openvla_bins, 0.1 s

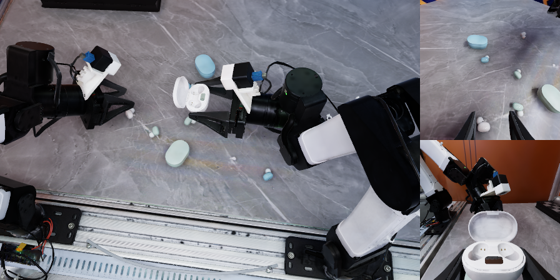R -19 -72 644, -99 -14 7, 16 -90 40, 59. L -179 -86 719, 76 -12 64, 50 74 -45, 36. Camera 701, 0 -42 -91

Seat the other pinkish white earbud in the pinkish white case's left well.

128 128 128 128 128 128 127 127 129 131 127 121 128 99
